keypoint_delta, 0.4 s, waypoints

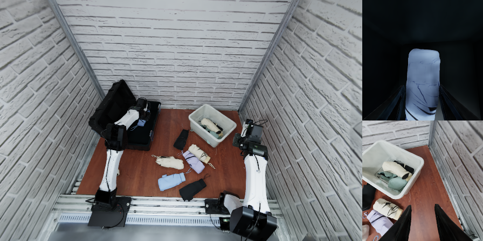R 348 665 410, 20 73 66, 96 -1 -28, 45. L -279 872 740, -10 83 54, 98 18 -9, 61. Camera 915, 2 78 63, 100 -3 0

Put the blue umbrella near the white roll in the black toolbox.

R500500500496500501504500499 L505468495498497504507499504
